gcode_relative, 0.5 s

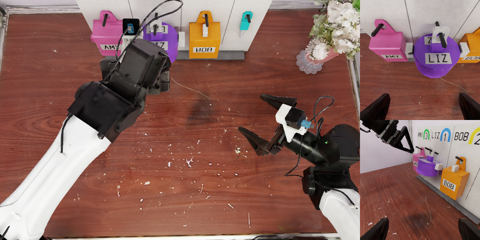R 334 -181 202, 58 80 -10, 81 -59 -1, 89. L 442 83 246, 70 0 -72, -1 -100 -1, 90. Camera 159 2 859, 24 -1 -97, -2 -100 1

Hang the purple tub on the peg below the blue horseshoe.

T1 G91 G1 X0.0 Y0.0 Z0.0 A0.0 B0.0 C0.0 S90.5
T2 G91 G1 X-11.6 Y7.0 Z-0.2 A0.2 B-0.3 C0.0 S89.9
